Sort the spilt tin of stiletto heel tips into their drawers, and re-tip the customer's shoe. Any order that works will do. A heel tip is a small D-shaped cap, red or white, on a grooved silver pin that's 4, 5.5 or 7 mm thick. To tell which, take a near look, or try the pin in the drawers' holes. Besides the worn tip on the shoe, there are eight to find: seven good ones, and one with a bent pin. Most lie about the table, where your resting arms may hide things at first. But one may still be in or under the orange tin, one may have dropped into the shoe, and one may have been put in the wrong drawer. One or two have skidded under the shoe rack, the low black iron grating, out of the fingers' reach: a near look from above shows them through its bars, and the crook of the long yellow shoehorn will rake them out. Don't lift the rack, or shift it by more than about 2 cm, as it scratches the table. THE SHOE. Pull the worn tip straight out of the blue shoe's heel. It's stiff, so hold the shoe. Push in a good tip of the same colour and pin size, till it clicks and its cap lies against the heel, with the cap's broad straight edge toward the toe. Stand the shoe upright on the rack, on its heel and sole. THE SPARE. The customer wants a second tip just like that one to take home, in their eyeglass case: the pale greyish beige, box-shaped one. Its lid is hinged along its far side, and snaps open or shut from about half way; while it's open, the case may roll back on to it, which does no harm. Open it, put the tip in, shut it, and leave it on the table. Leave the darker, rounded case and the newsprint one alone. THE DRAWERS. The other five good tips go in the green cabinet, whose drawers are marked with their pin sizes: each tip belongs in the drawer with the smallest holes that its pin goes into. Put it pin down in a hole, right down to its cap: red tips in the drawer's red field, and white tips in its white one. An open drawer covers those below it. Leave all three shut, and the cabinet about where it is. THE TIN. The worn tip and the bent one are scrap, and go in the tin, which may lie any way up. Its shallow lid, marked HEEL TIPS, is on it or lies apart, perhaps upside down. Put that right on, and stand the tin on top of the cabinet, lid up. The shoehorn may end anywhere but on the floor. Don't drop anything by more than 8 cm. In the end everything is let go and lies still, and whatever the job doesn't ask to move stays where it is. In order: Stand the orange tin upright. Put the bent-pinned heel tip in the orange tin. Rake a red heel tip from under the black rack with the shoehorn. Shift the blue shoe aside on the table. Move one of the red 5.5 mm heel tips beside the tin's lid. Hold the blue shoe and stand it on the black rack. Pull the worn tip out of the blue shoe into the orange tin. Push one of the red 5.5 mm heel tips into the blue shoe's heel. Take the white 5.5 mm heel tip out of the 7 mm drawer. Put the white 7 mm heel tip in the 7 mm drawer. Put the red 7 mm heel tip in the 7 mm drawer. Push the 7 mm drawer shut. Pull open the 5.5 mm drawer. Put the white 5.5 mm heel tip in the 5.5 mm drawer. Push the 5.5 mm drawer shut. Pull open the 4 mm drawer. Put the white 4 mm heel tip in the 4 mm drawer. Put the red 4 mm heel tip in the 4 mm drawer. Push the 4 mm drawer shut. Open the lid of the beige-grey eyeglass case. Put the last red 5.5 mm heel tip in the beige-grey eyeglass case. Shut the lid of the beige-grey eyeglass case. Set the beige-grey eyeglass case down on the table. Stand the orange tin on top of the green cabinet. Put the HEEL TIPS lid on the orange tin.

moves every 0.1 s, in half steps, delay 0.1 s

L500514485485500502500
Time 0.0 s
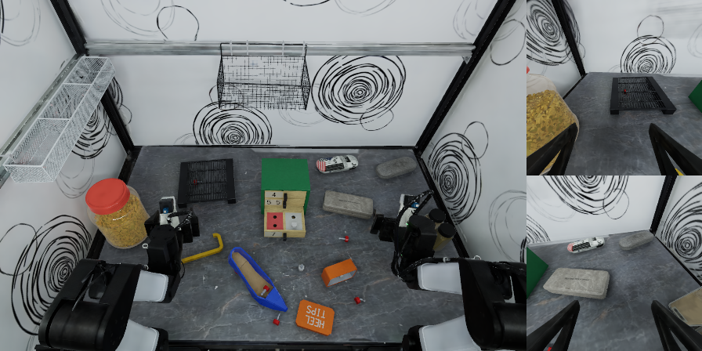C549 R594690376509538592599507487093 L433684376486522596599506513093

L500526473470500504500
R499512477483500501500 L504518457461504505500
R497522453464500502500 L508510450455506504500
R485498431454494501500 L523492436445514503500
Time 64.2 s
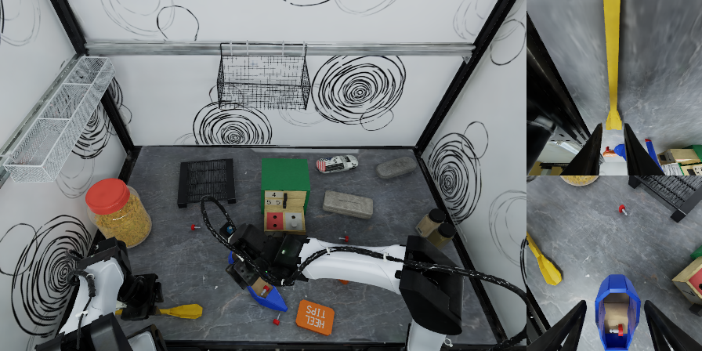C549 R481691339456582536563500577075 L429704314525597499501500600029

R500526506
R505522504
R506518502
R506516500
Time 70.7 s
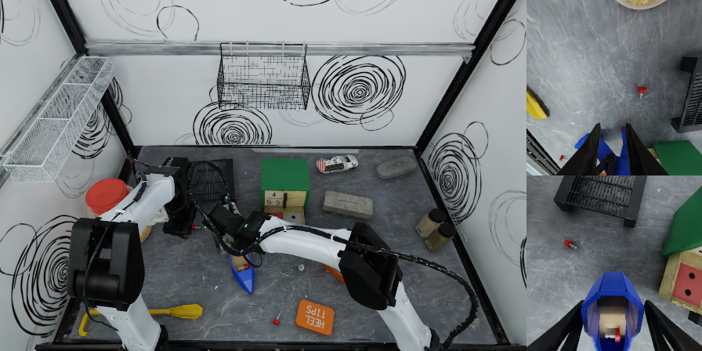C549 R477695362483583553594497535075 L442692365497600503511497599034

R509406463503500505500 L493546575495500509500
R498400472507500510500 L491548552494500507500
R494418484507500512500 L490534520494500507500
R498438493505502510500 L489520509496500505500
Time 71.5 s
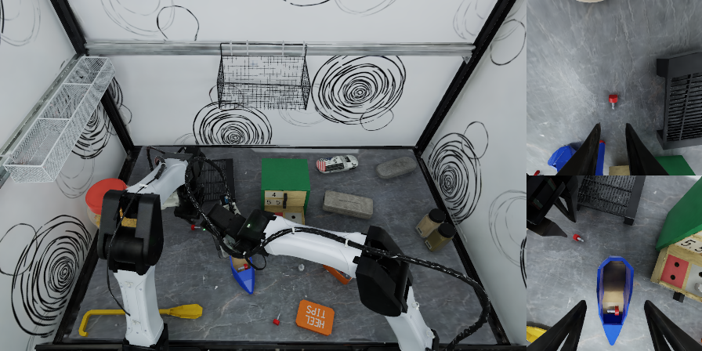C549 R478687356483584552593497536075 L443699379493600501512499599034

R498458499506502508500 L491510502
R498466499505502506500 L494508500
R498482499 L496506499
hold
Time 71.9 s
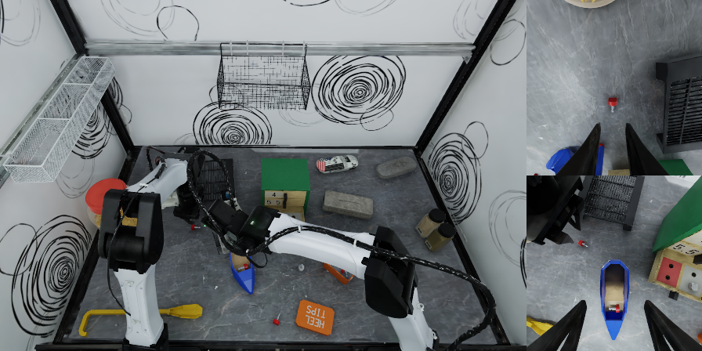C549 R478680357480582554594500535075 L442700379492600501511500599034

R501510498
R502512499
R502512501
R500512500
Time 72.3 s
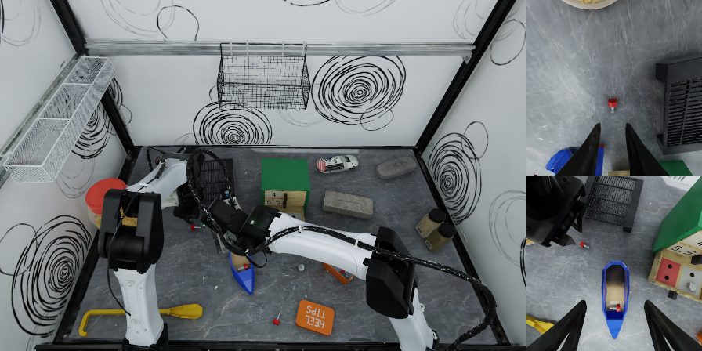C549 R478680357480582554594500535075 L442700379491600501511500599034

R500510500
R500510500
R500510500
R500510500
R500510500
R500510500 L500524508502500499500
R500510500 L499544516506498500500
R500510500 L497560510
R500508500 L496564501500496500500
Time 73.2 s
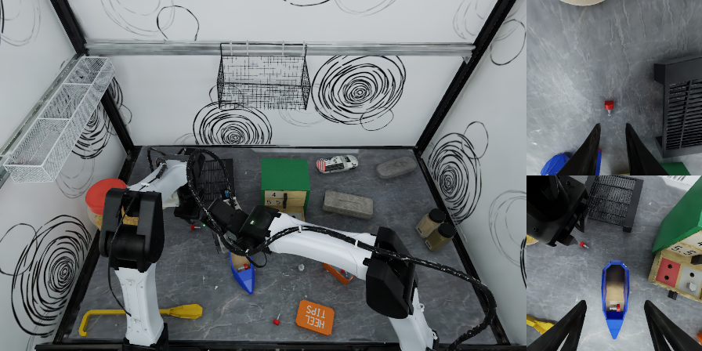C549 R478680357480582554594500535075 L442703380492600502512499599034

R500506500 L494552498
L494540498500496500500
L496530493
L496524491498496501500
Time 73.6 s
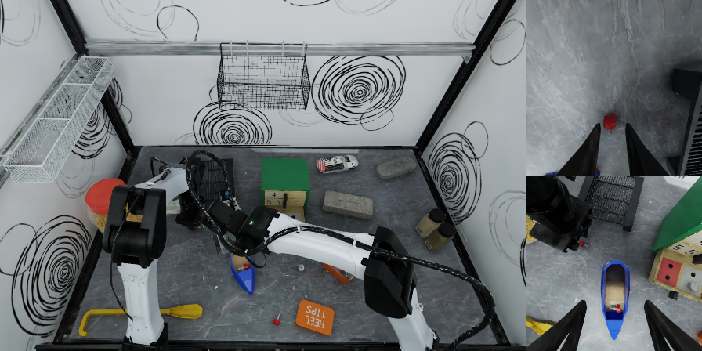C549 R478681357481582554594499535075 L441711380492600501511500599034

L498516491
L498510493
L498506493
L498506493
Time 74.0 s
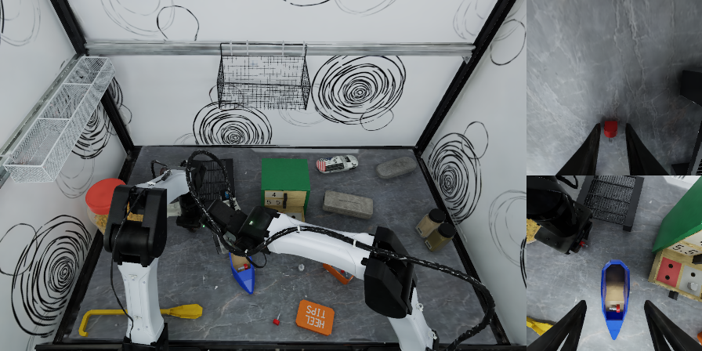C549 R478681357481582554594499535075 L441713379491600501511500599034

L498506493
L498506491
L498504491
L499502496
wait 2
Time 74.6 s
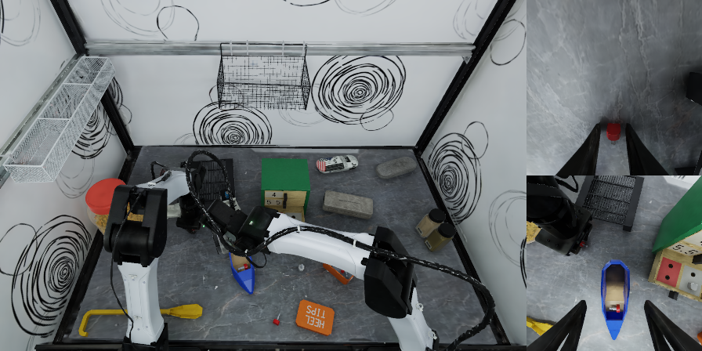C549 R478681357481582554594499535075 L441714379491600500510501600034

hold
L500498500500500500494
L500500500500500500494
L500500500500500500488
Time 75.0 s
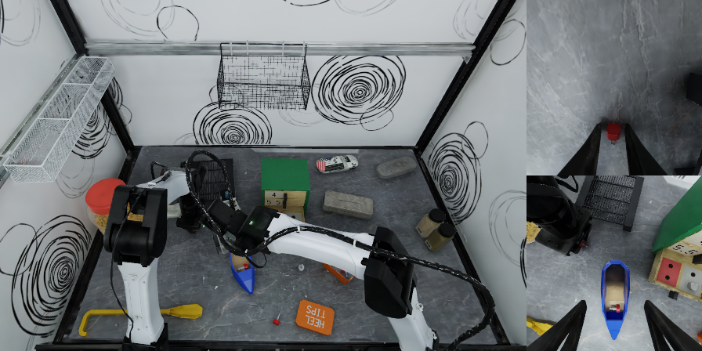C549 R478681357481582554594499535075 L441714379491600500509501600030

L500498500500500500488
L500500500500500500488
L500500500500500500490
L500500500500500500491
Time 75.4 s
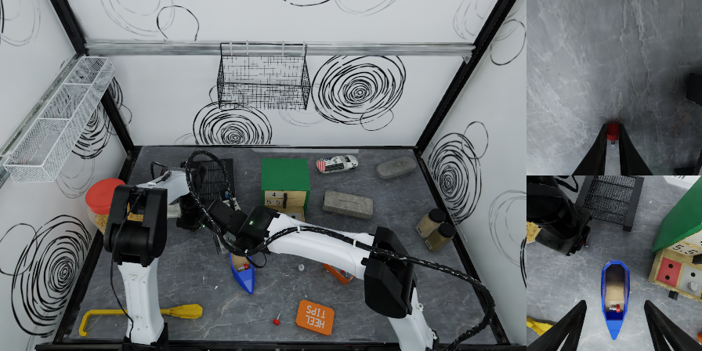C549 R478681357481582554594499535075 L441714379491600500509501600016

L500500500500500500492
L500500500500500500495
L500500500500500500495
L500500500500500500504
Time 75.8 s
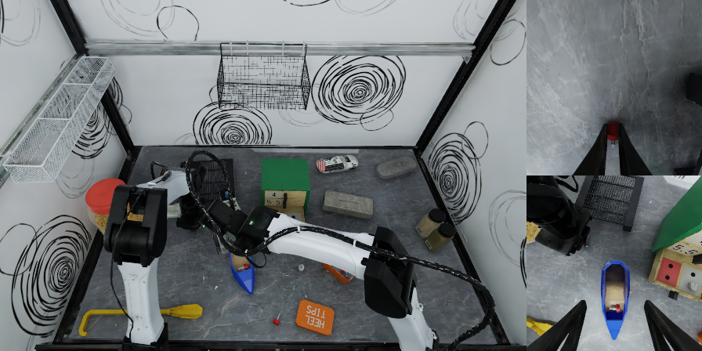C549 R478681357481582554594499535075 L441714379491600500509501600015

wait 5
L500476487496500501500
L501452475489502501500
R533488495491504502500 L502424451492502500500
R565476492480508505500 L504400437
R607450490472514509500 L516382411502506499500
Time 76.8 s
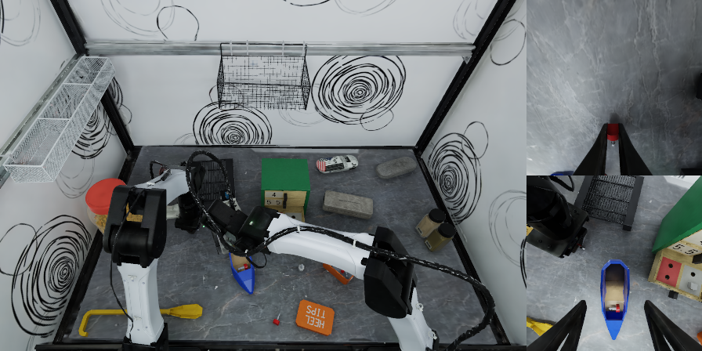C549 R479682356482583553594499535075 L440710374490599495509506599015

R635412494469520514500 L529382388500510500500
R645384495471524521500 L554402378498518499500
R643384488471522521500 L570418377498522499500
R642402479468520518500 L590440387498528499500
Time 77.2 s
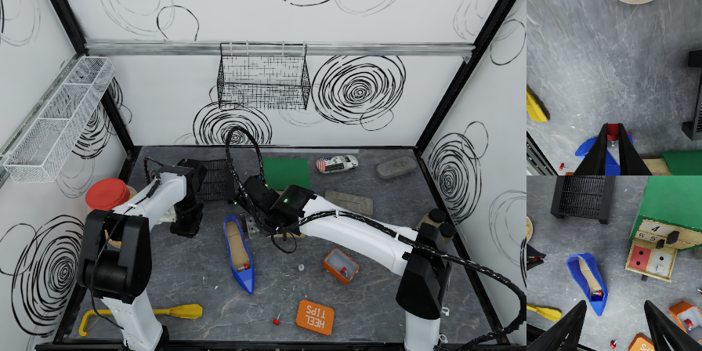C549 R498670358483588544597507524075 L446693360490600499516502599015

R640418477464518515500 L601452396501530498500
R631422480466518515500 L618472410503534497500
R617410486474516517500 L624486418503536497500
R588410497488514519500 L631502430504538495500
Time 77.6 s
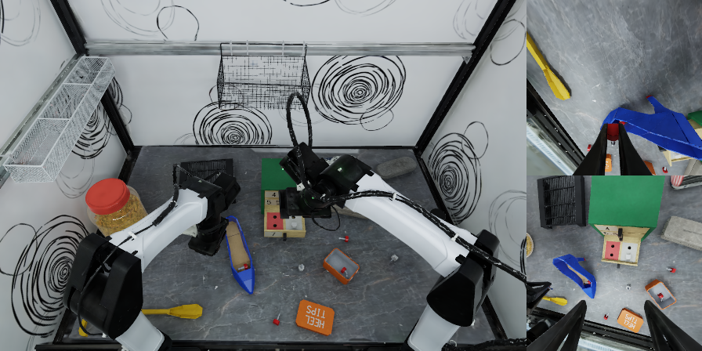C549 R521658360483592534598516508075 L464686344491600502537501593015

R565416505499510518500 L635512439504540495500
R535444496500504513500 L639528453504540495500
R514464489501498511500 L648538466504540493500
R505476485500496508500 L643542482505536491500
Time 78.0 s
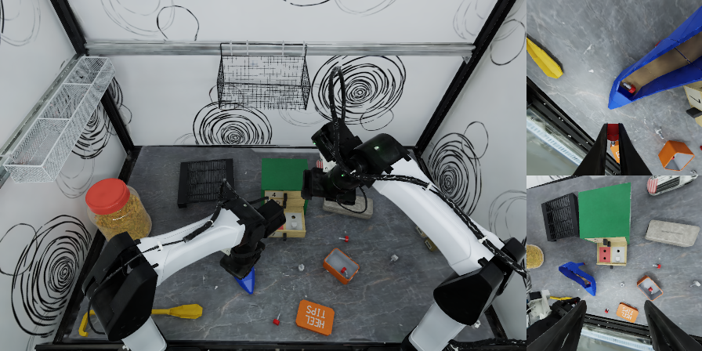C549 R531649363480592534598521499075 L485690333491599504559503580015

R502478486500496508500 L634544489505532489500
R501478488502498507500 L616546496505526489500
R503476490502498507500 L604548499505524489500
R502478492502498507500 L586546504505518491500
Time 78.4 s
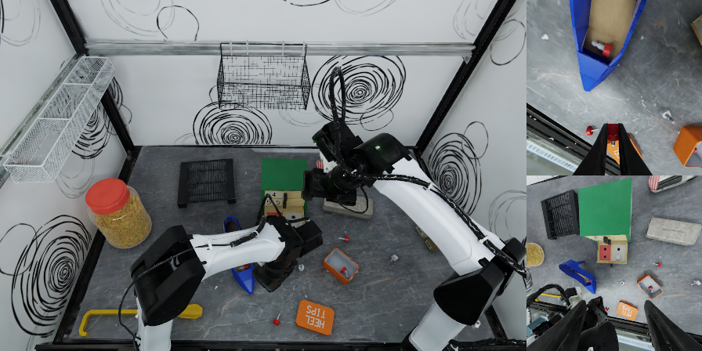C549 R531649362479592533598522500075 L503700329492600505572502569015

R502482494503498505500 L576546510505514491500
R502488499 L557540511502510492500
R500496500 L543538510502508492500
L526528505502508494500
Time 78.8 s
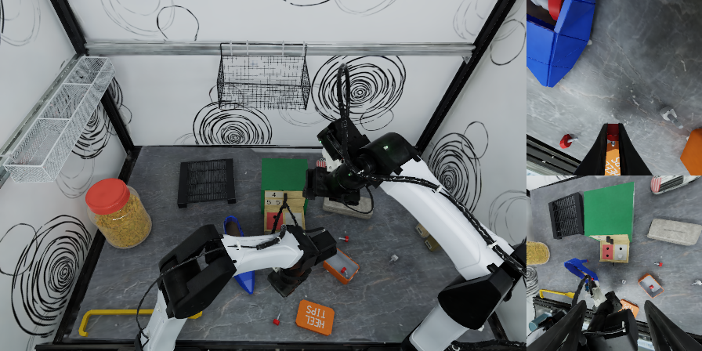C549 R531646361476591534597525501075 L512710330492600506575502566015

L516522501501506498500
L509512498501506498500
L506508495500506500500
L506502495501506498500
